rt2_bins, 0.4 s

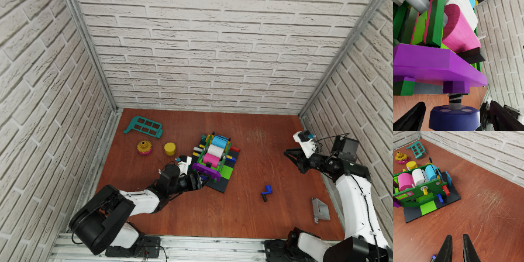R 305 -284 251, 64 54 -54, 64 -76 0, 15. L 247 44 112, 42 -83 -36, -22 -48 85, 79. Camera -111 93 905, 61 -2 -79, 2 -100 4

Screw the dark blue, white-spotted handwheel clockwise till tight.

0 128 128 128 128 128 128 215 127 128 127 128 128 128 156
